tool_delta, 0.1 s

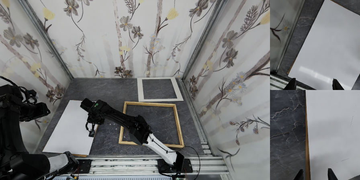R -268 726 307, -32 94 5, -94 -33 5, 31. L -511 555 283, -14 93 35, 92 0 38, 50. Camera 803, 0 77 64, 100 -1 0

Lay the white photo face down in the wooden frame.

R492507525494501500499 L500500500500500500501
